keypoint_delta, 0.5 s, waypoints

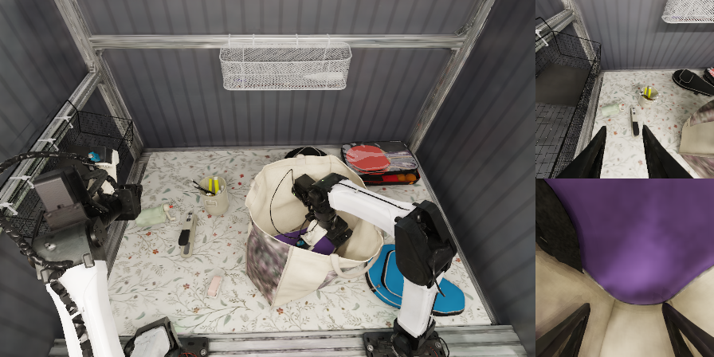R 193 783 442, 28 95 11, -59 8 80, 94. L -314 506 393, -2 52 86, 100 0 2, 45. Camera 865, 0 77 64, 100 0 0

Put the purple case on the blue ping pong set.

R494497510492512521480489524 L500500500504500500495500500
